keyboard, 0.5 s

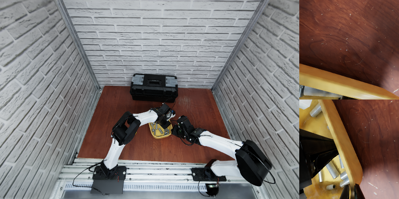R 177 820 374, -37 80 47, 85 49 -18, 8. L 142 861 438, 44 89 10, 55 -18 -82, 0. Camera 891, 1 78 63, 100 -1 0

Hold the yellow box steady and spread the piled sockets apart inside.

R> x5 L> a13 f6 w23 k1 j5
